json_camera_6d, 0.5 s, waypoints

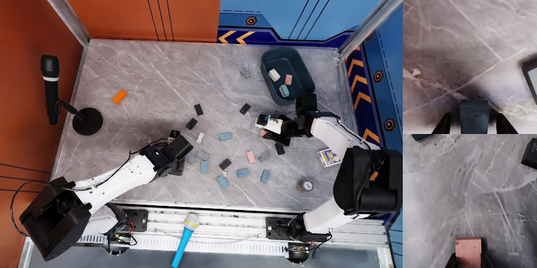R 256 -1 842, -47 13 87, 27 -92 29, 23. L -104 112 807, 4 14 99, 98 17 -7, 45. Camera 818, 0 -31 -95
{"right": {"position": [0.256, -0.001, 0.842], "rotation": [-0.839, -0.372, -0.397, 0.271, -0.918, 0.288], "gripper": 0.023}, "left": {"position": [-0.104, 0.112, 0.807], "rotation": [0.182, -0.975, 0.127, 0.982, 0.174, -0.068], "gripper": 0.045}}

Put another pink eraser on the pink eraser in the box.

{"right": {"position": [0.257, -0.007, 0.822], "rotation": [-0.838, -0.376, -0.395, 0.275, -0.917, 0.289], "gripper": 0.015}, "left": {"position": [-0.102, 0.101, 0.771], "rotation": [0.354, -0.929, 0.110, 0.933, 0.343, -0.110], "gripper": 0.046}}
